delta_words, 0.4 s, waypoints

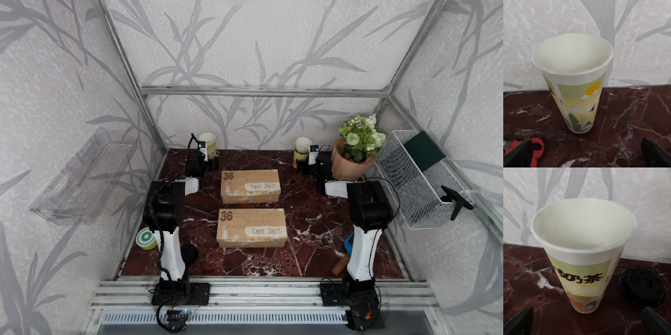R 287 762 709, -13 34 93, 99 -1 14, 93. L -213 747 712, 6 34 94, 100 0 -6, 93. Camera 879, 1 76 65, 100 -1 0

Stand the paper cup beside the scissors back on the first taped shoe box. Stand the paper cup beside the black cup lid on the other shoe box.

R left 1 up 3 away 2 tipaway 1 open 1 L left 9 down 13 away 20 ccw 1 open 1
